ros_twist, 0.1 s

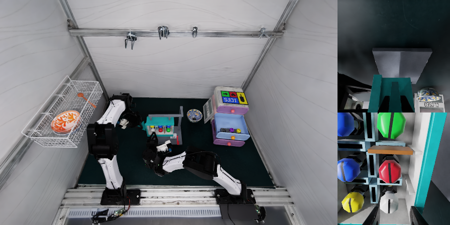R 314 142 119, 100 -4 -3, -3 -4 -100, 38. L 365 227 144, -2 -42 -91, 100 0 -2, 10. Camera -125 64 865, 64 -2 -76, -1 -100 1

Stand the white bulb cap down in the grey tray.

right_twist: {linear: {x: -0.001, y: 0.006, z: 0.002}, angular: {x: 0.00, y: 0.00, z: 0.00}}
right_gripper: {position: 0.038}
left_twist: {linear: {x: 0.000, y: 0.000, z: 0.000}, angular: {x: 0.00, y: 0.00, z: 0.00}}
left_gripper: {position: 0.000}
